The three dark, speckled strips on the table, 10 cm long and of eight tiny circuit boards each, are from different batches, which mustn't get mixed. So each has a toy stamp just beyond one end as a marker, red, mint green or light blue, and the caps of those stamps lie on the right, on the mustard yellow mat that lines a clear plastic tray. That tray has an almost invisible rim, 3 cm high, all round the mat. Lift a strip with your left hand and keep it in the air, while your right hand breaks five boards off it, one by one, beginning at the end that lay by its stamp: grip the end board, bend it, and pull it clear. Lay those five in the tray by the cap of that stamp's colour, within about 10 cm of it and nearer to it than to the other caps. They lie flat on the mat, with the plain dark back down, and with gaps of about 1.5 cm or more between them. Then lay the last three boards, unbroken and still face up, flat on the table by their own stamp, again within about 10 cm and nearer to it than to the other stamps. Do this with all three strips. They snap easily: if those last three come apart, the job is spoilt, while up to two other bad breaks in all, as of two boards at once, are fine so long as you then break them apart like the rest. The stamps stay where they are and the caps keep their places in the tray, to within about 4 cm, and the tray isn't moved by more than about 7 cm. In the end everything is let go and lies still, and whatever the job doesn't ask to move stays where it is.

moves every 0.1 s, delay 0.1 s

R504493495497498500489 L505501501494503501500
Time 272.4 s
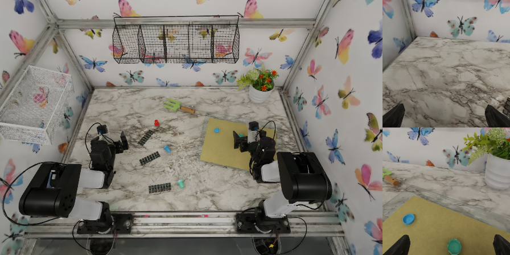C556 R557695381482526595598497520093 L409696377483528595599501517094

R508486490494496501489 L510502502489506502500
R516470480489491502472 L519501506479511503490
R519460473485486503477 L528501509472516505490
R517462469480482503468 L534508507464520506488
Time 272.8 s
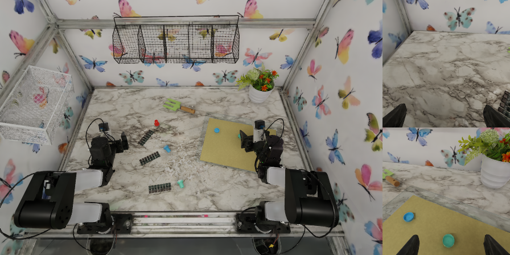C556 R563687378481528594598498520067 L412695378487537592599505512087

R510474463474479504479 L535520500457522507493
R500493461471479506477 L535528493452523508489
R495499461473480507487 L535531489451523508492
R490500466479483507488 L534529486451523508489
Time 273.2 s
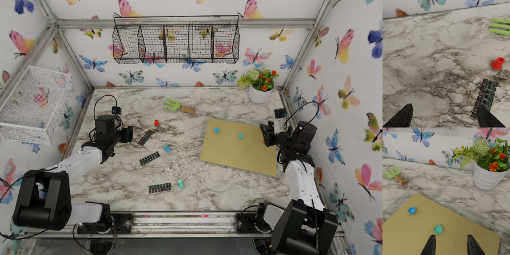C556 R573672372471541586595502530032 L422693384501565576599511489073

R490498472485486506494 L533525484452523507493
R489499480491489505500 L530522483454522507490
R490498487495492504500 L528520481456521506493
R492496493498494503500 L521529478464517505494
